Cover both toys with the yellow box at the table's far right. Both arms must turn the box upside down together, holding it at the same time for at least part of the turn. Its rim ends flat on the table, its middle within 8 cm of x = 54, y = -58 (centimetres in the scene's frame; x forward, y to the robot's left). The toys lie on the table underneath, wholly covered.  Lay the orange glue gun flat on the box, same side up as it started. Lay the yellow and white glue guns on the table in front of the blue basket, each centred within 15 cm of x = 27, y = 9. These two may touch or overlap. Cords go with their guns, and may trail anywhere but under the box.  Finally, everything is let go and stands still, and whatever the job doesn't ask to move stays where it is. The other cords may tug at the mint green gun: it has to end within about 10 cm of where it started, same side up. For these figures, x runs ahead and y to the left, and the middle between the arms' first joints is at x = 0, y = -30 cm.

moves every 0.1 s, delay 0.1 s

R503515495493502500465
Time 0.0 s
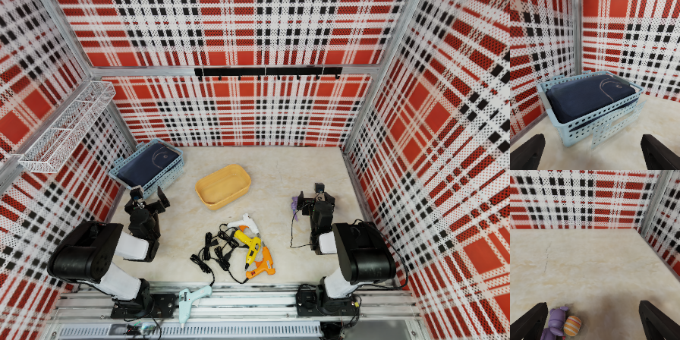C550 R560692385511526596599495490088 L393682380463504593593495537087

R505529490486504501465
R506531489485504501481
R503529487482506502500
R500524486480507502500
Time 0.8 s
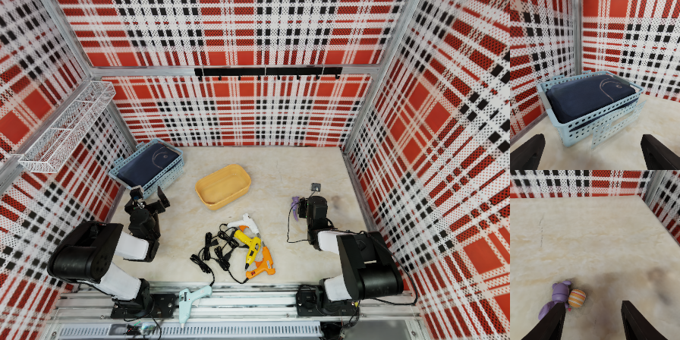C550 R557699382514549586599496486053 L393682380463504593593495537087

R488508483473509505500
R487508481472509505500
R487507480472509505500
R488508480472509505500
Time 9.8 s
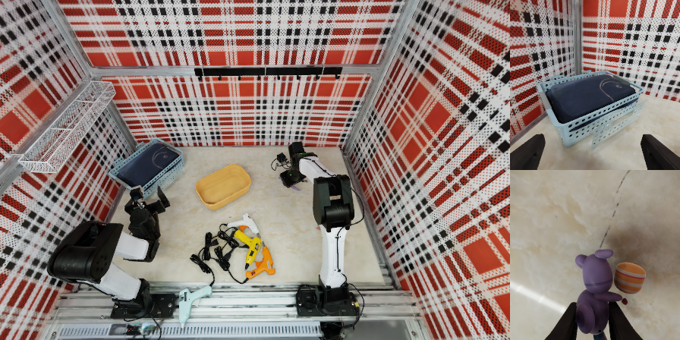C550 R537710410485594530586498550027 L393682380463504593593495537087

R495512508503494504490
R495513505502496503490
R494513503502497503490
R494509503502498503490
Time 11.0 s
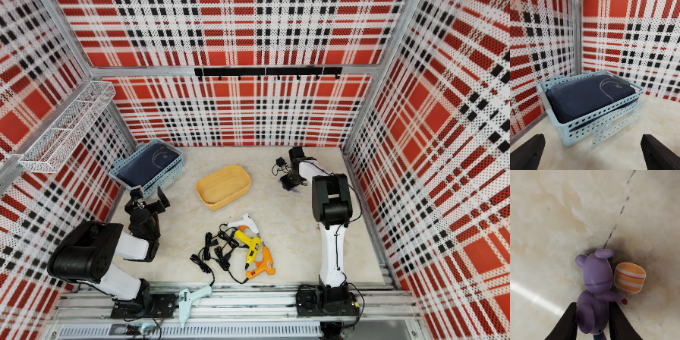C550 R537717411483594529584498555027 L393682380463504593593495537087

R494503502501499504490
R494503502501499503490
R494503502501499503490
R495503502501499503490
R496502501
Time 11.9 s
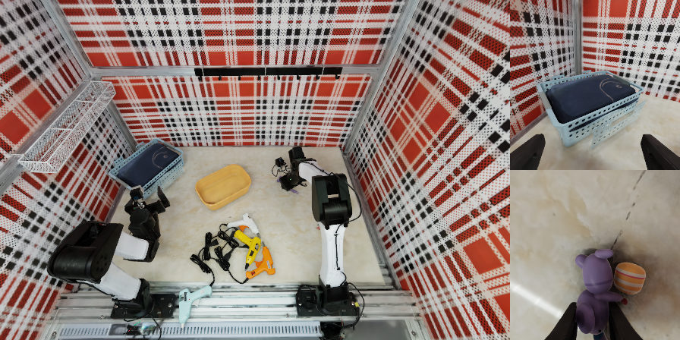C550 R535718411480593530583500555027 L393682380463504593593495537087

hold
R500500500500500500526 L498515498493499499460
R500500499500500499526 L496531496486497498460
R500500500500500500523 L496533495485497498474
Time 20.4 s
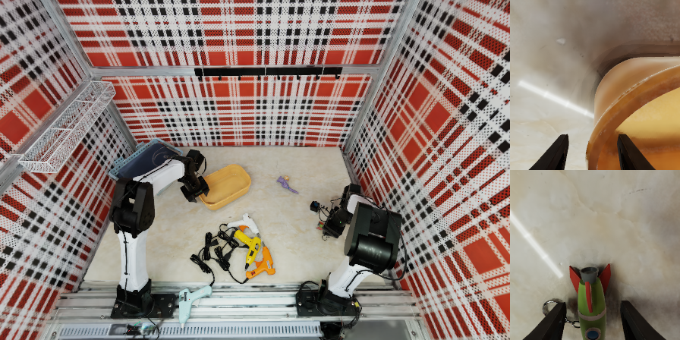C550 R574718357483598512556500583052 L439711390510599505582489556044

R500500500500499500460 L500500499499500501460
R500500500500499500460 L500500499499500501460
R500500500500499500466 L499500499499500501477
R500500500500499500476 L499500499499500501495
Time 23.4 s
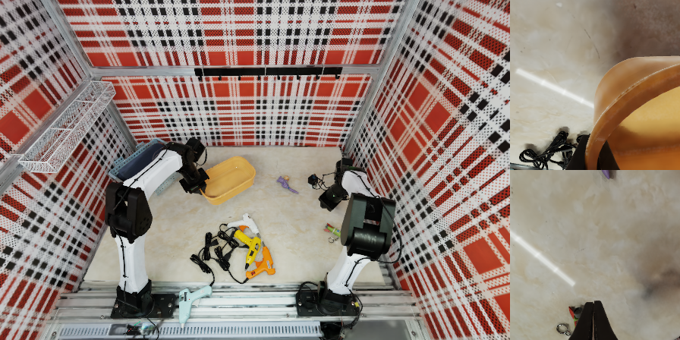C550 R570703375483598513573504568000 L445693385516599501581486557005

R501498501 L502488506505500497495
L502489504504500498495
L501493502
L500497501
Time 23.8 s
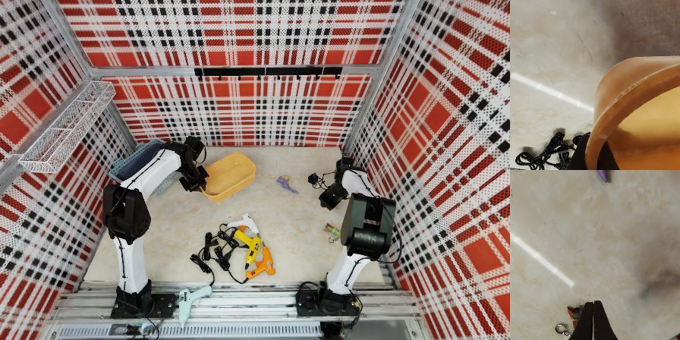C550 R570703375483598513573503568000 L446690386517598506581482556005

L500500500
hold
hold
R502498494500496499540
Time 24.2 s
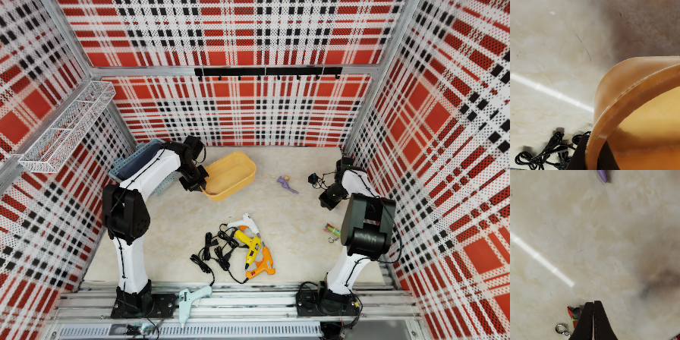C550 R570703375483598513573503568000 L446690386518598506581482556005

R504497489500492499540
R509495476500488499535
R513492464500486499510
R514491457499486499506
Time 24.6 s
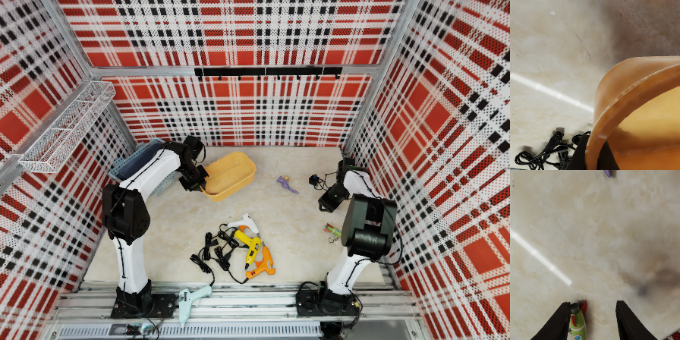C550 R572702373483598513569502572045 L446690386518598506580482557005

R511492458499488499500
R508496464499489500500
R503500473498491500500
R502501477498493500500
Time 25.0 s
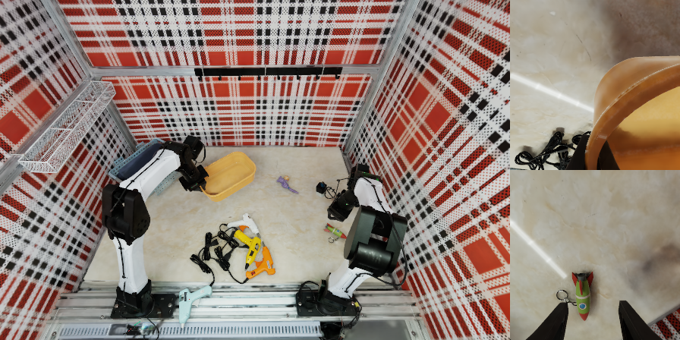C550 R577698363484598513564500577048 L446690386518598506580482557005

R502501479498494501500
R502500478498495501500
R503500480499496501500
R500501482499496501500
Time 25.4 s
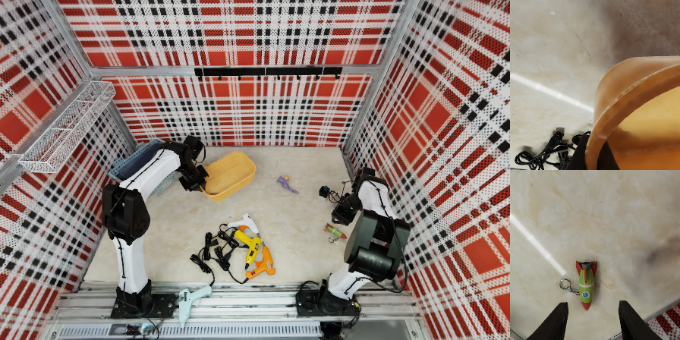C550 R579698359484598513561499579048 L446690386518598506580482557005

R499501483498497501500
R500501484
R501501484498499501500
R500502484
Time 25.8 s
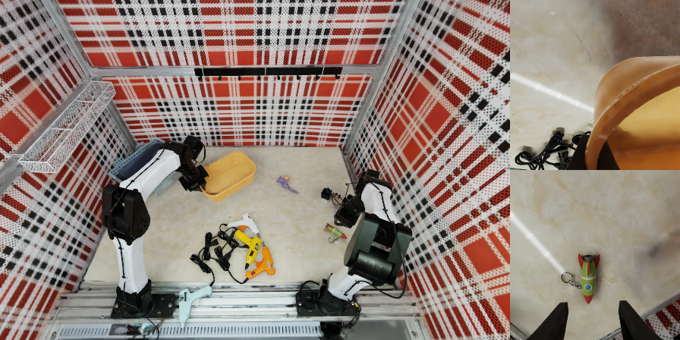C550 R581697356485598513560499580048 L446690386518598506580482556005

R498502486
R496503489
R496503490
R496504491
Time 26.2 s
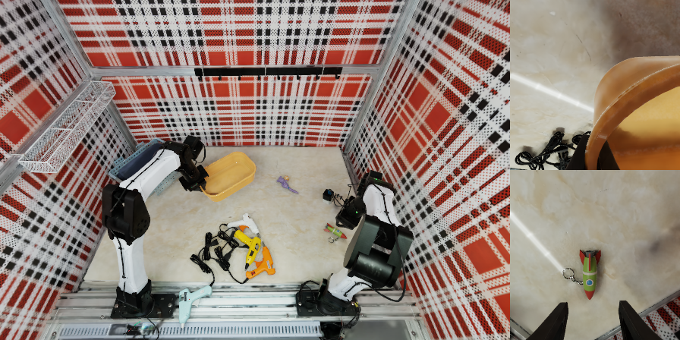C550 R582696355485598513560499580048 L446690386518598506581482556005

R496504491
R497503493
R498501495
R499500498
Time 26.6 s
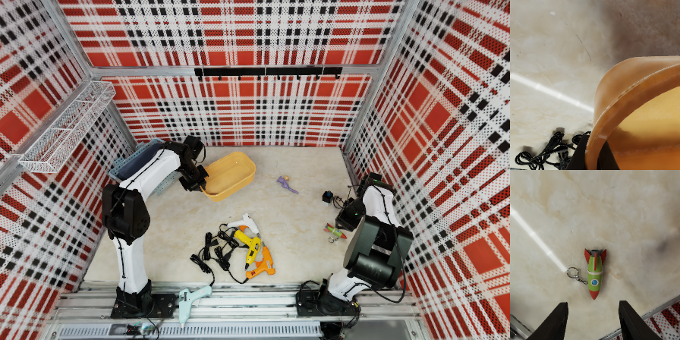C550 R581697353484598511559500581048 L446690386518598506581482556005

hold
hold
hold
R503505506503502499500
R507510512506503498500
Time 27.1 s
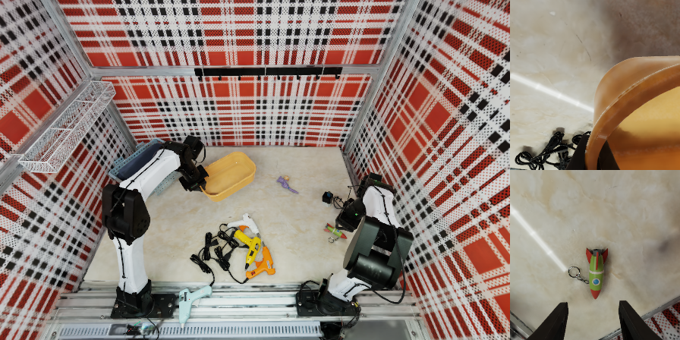C550 R581697353484598511559501581048 L446690386518598506581482556005

R509520513506505498500
R510527515507506498500
R508532511504506499500
R506533509502505499500
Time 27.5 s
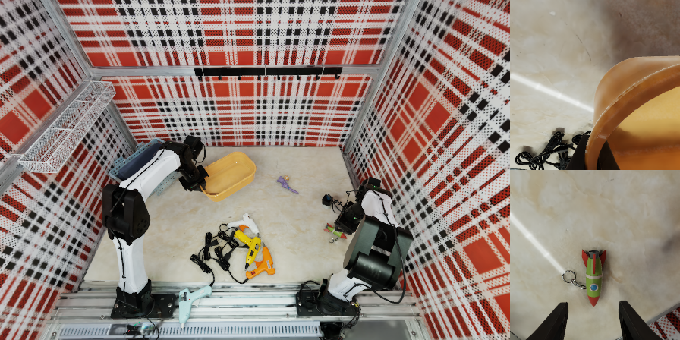C550 R582703353485598514561498579048 L446690386518598506581482556005

R505526509502504500500
R504522508502503499500
R503519507501503499500
R502517506
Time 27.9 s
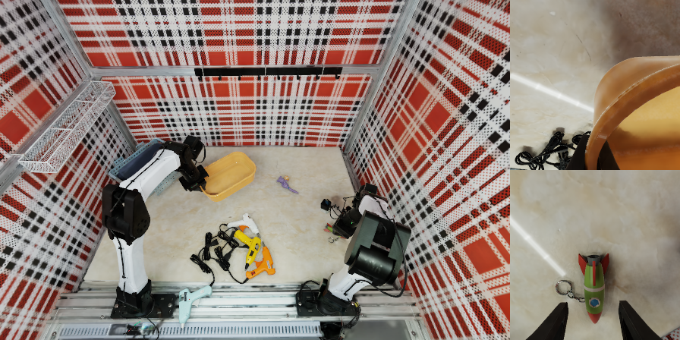C550 R582711353485598514563498578048 L446690386518598506581482556005

R502516505
R502515505500502500500
R501514505
R501514505
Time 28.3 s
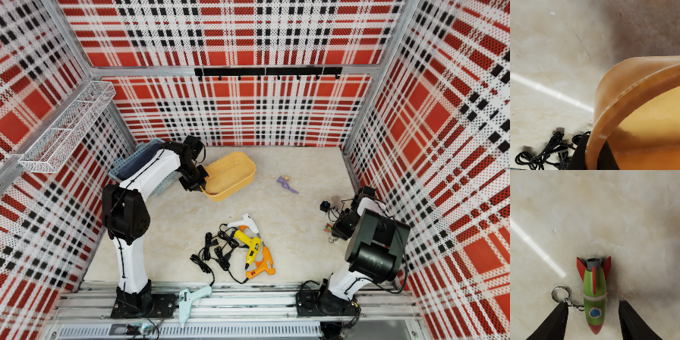C550 R582714352485598514564499577048 L446690386518598506581482556005

R500513504
R500512503499501500500
R500512503
R501509503
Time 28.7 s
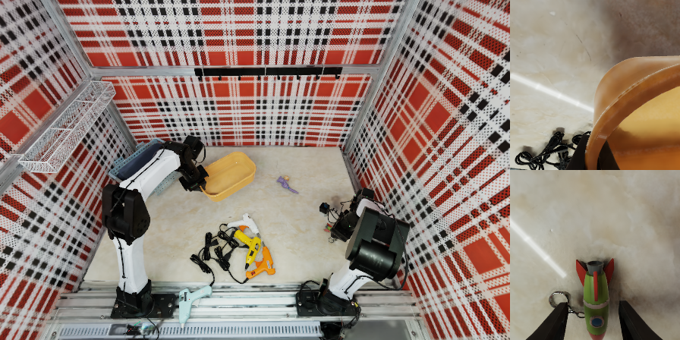C550 R582716352485598513564499577048 L446690386518598506581482556005

R501508503
R501506503
R501506503
R501506503
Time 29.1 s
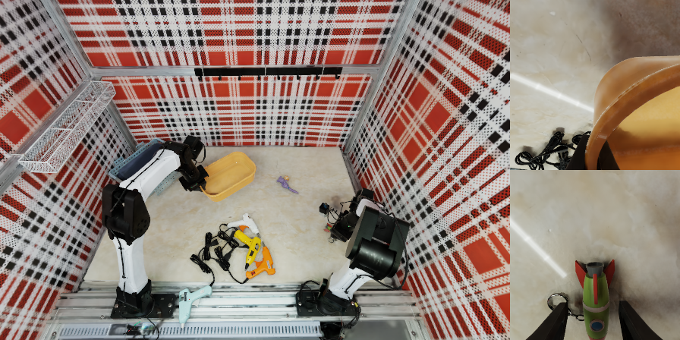C550 R582717352485598513564500577048 L446690386518598506581482556005

R501506503
R500505503
R500503502
hold
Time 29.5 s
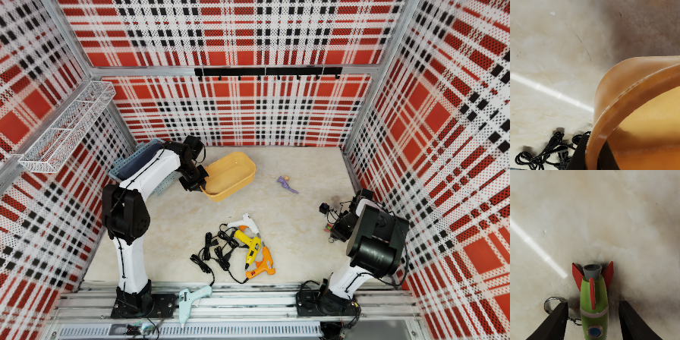C550 R582718353484598513565500576048 L446690386518598506581482556005

hold
hold
hold
hold
R501501499500500500460
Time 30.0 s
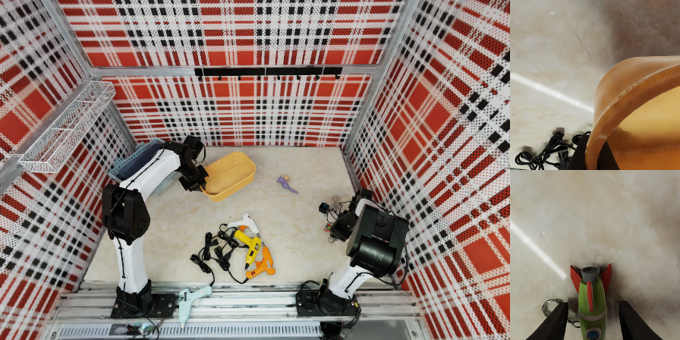C550 R582719353485598514565500576048 L446690386518598506581482556005

R501501500500500500460
R501501500500500500470
R500501500500500500476
R500501500500500500476
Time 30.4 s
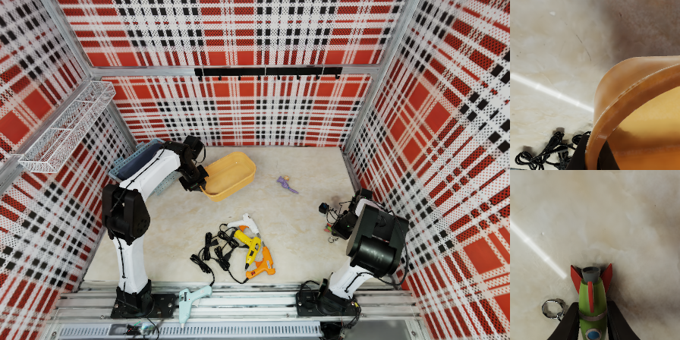C550 R582719353485598513565500576024 L446690386518598506581482556005

R500501500500500500476
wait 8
R498495494497501502490 L507495502503500496495
R495489488494503503490 L513491505505499492495
R493474490493507503490 L522481503509499488495
R491459493492511504490 L528473499511499484495
R495453511497513501490 L529469495511499484495
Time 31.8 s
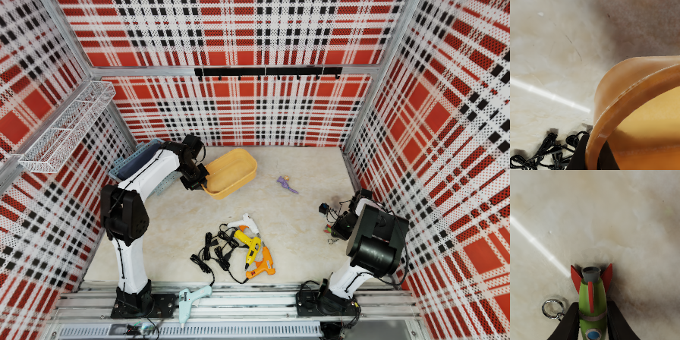C550 R581717351483598509567505574024 L448687388523597511579475556005

R498452526502513498490 L530468495511499484495
R498458533504513497490 L529472496511499484495
R494469535503512498490 L528477495509499485495
R491478538502511499490 L527477496509499485495
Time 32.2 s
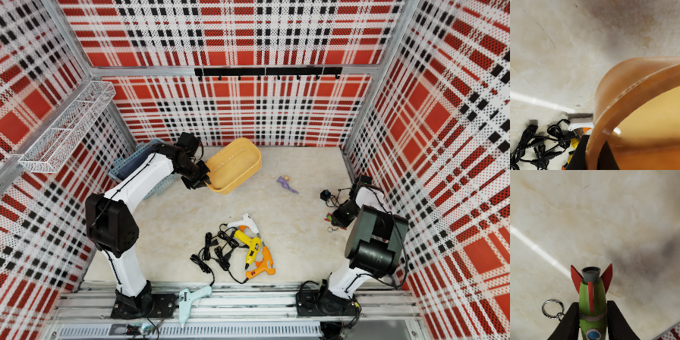C550 R580706360486598513575502567024 L455678386536591521574458552005

R489485540500511500490 L527475497510499485495
R493488528499509501490 L522481499508500488495
R493487530500509500490 L521480498508500488495
R491487532500509500490 L522479497508500488495
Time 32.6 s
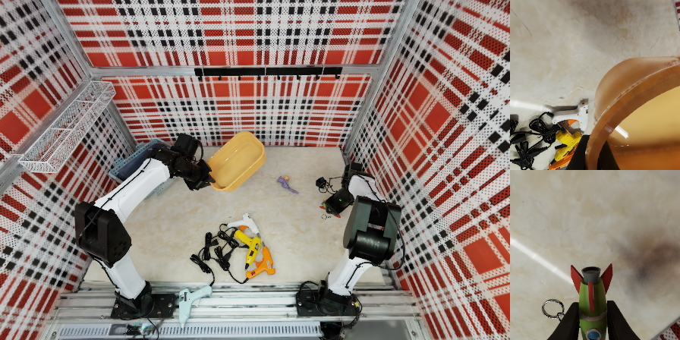C550 R577705372487598514579502561024 L460672384545585528569447549005

R488488539500509500490 L523479494508500488495
R486489543500509500490 L523477494508501488495
R487489542499510500490 L522477495509501488495
R488488540499510500490 L520480496508500489495
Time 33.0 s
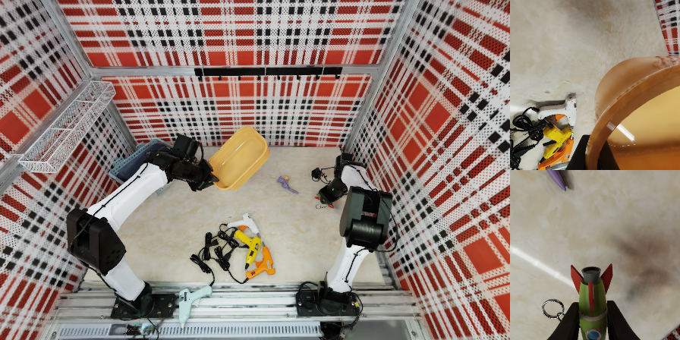C550 R573705384488598514583502556024 L464667381552579533565439545005

R488489540498510499490 L517485495506500491495
R488489539498510499490 L516487496505501492495
R488489537498510499490 L513489496505501493495
R490490536501509500490 L511492498504501494495
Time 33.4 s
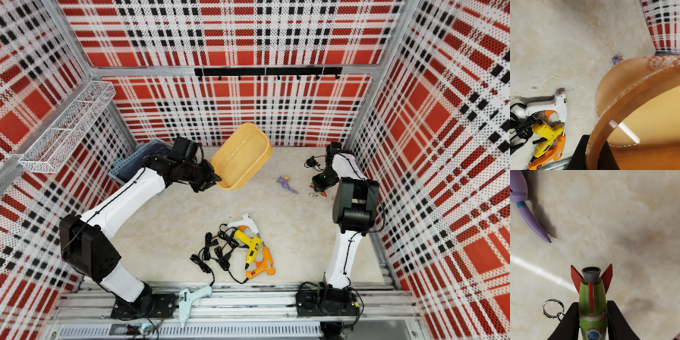C550 R569705399490599514587502549024 L468664379556575536562434543005

R492489536504508500490 L509493499503501495495
R493489540506507499490 L509493501503501496495
R495488530505505499490 L508494501503501496495
R494499527505505499490 L508494501503501496495
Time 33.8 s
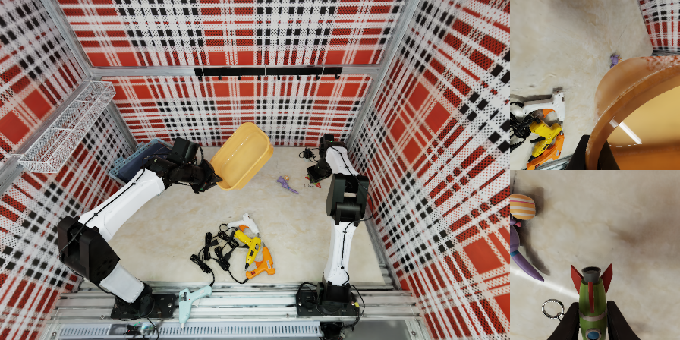C550 R566706411492598518590500543024 L468663379557574536561433542005

R494507520503505500490 L508494501503501496495
R496508519504505500490 L507495501503500497495
R497509515503504500490 L504496501502500498495
R499505510504503499490 L502498501
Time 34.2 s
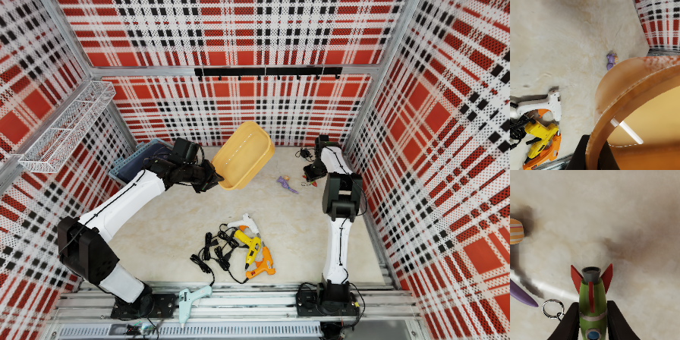C550 R565711415492598517592500540024 L470662379559572537560430540005

R499503507504503499490
R499505504502502499490
R499503504
R499501505
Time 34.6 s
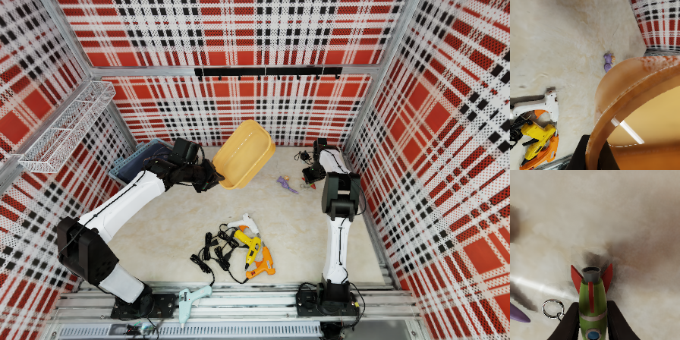C550 R565716415493598517593500538024 L470662379560571538559429540005

R499500504
R499500503
R499500504
R499499504
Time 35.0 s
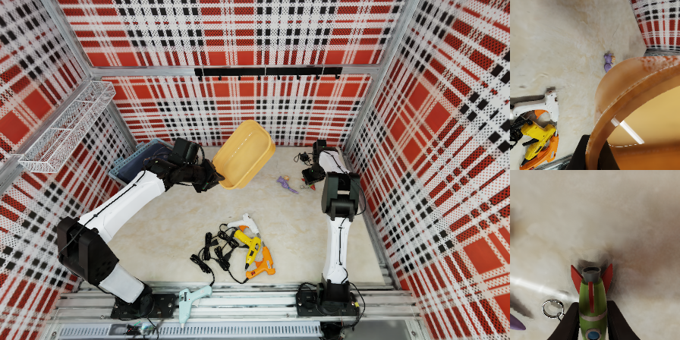C550 R565718415493598517593500538024 L470662379560571538559429540005

R499498504501500500490
R499499503
R499499502
R499498503
R499498502
R499499502
R499499502
R499499502
R499499502
R499499502
R499499502
R499499502
R499498502
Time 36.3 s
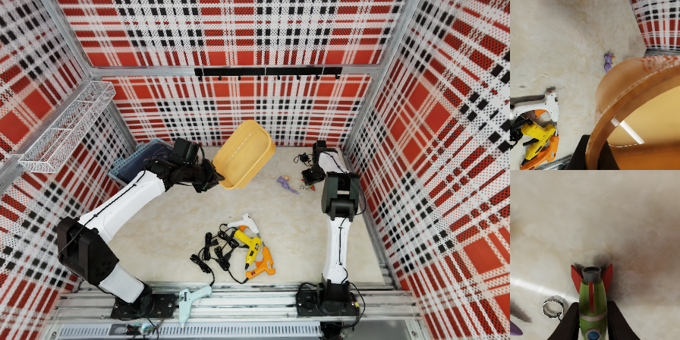C550 R564719415493598518593500538024 L470662379560571538559430540005

R500498502
R500498502
R500498501
hold
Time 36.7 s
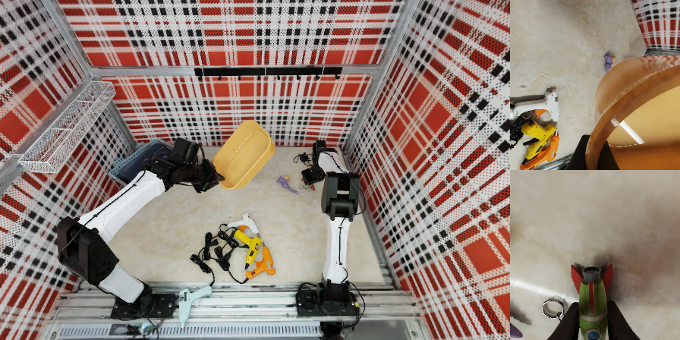C550 R564719416493598518593499538024 L470662379560571537559430540005

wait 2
R500498500500500500540
R500499500500500500540
R500498500500500500540
R500498500500500500525
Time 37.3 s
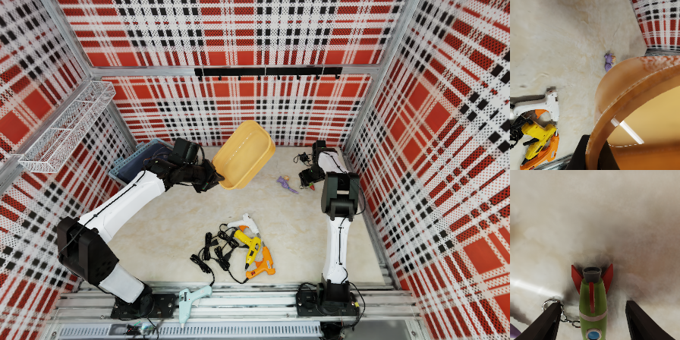C550 R564719416493598518593499538064 L470662379560571537559430540005

R500498500500500500521
R501499500500500500510
hold
hold
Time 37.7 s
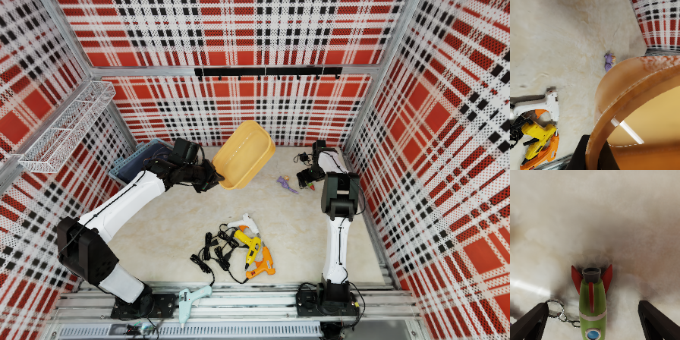C550 R564718416493598518593499538086 L470662379560571537559430540005

hold
R500497496499500500500
R500493493497500500500
R500482488496500500500
R501471485495500501500
R497454488499501504500
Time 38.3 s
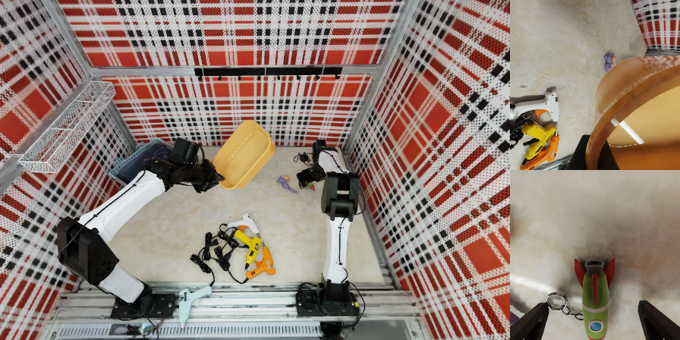C550 R564717414493599515593501538086 L470662379559571537559430540005

R493439491503502507500
R487428499511503511500
R483421505517503514500
R478425497519504518500
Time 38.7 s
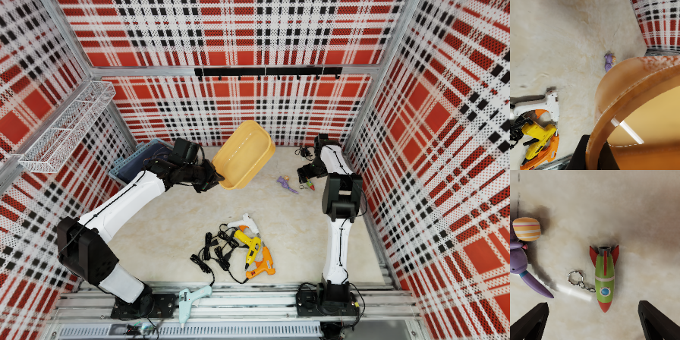C550 R562705413488598517593505537086 L470662379559571537559430540005

R474433487517505521500
R472444478515506524500
R472448479516506525500
R472448482517506525500
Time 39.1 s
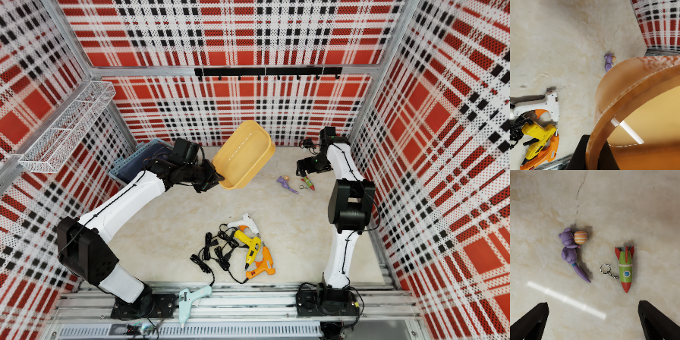C550 R554687407472591530593518533086 L470662379559571537559430540005

R472446484518506525500
R472443485519506525500
R472443484520506526500
R473443484520506526500
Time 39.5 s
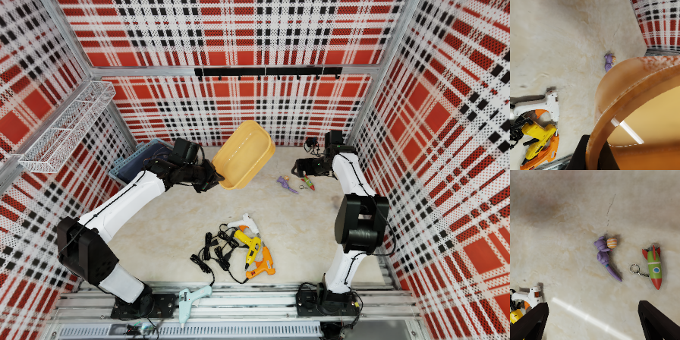C550 R546675399456579543589534530086 L470662379559571537559430540005

R473442484520506526500
R473441485521506525500
R473441485521506525500
R472442484521506525500
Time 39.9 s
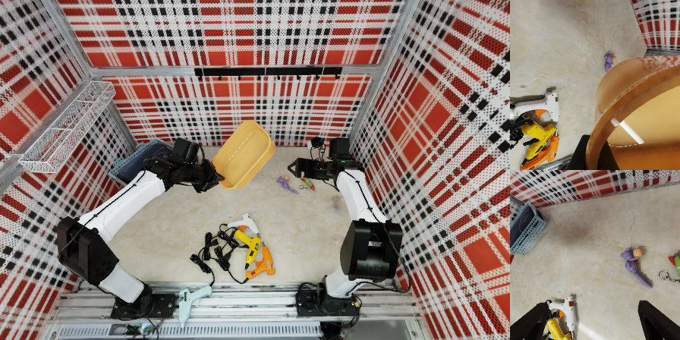C550 R539663392444560557582550528086 L470662379559571537559430540005

R471443483522506525500
R471445482522507524500
R472447481523508524500
R474448481524509524500
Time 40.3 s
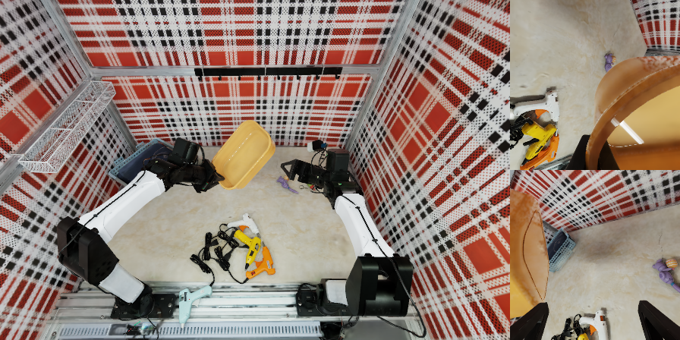C550 R530652385437538568571563531086 L470662379559571537559430540005

R478451482525511524500
R478455480525511524500
R477458478524511524500
R488462485520509519500
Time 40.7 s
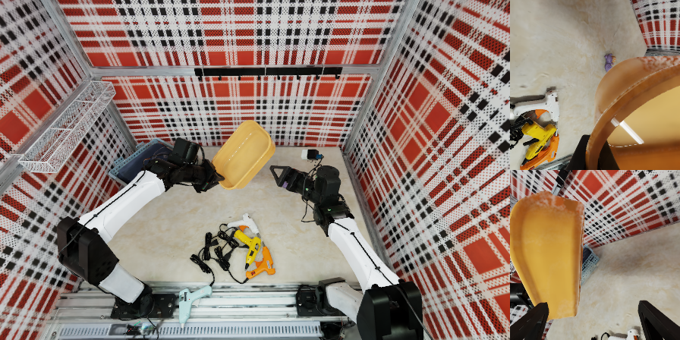C550 R518646377435515575559571537086 L470662379559571537559430540005

R492468487517508516500
R494474488515506514500
R491483485512505512500
R491486484511503510500
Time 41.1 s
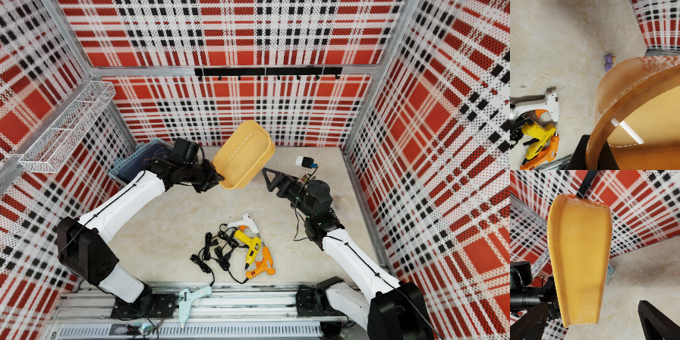C550 R511643372437500577551575542086 L470662379559571537559430540005

R499482490511504508500
R502484492510504507500
R502486492508503506500
R499490491507501505500
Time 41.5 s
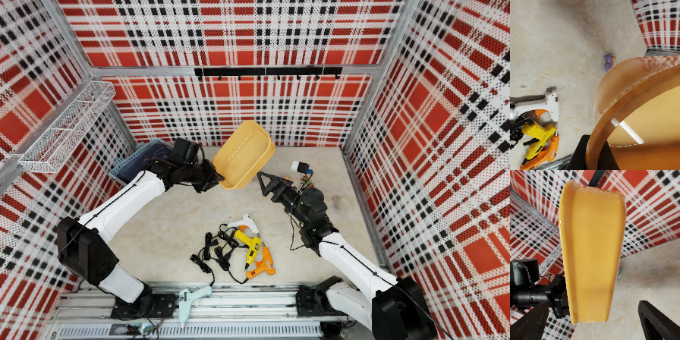C550 R508643370437495578548576544086 L470662379559571537559430540005

R499492492506501504500
R500493492506501504500
R499494492505501504500
R499496493505501504500
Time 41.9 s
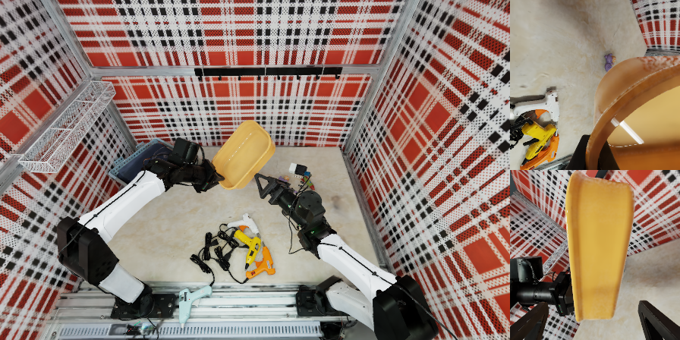C550 R506644368436493577547576545086 L470662379559571537559430540005

R501494494505501503500
R503493496505502503500
R505492497505502503500
R505492497505502503500
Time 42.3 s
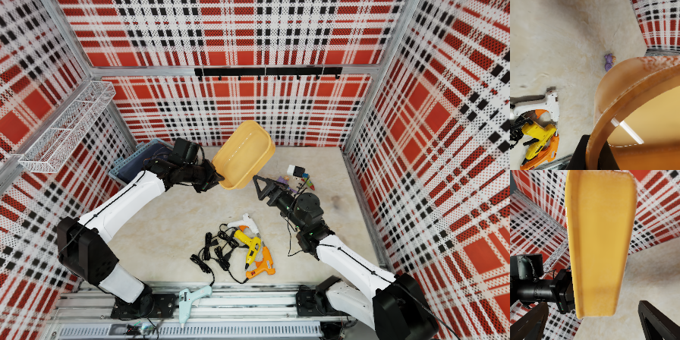C550 R504644367436493576546576545086 L470662379559571537559430540005

R505492497505501503500
R505492497505501503500
R504492497504501503500
R503492498504501502500
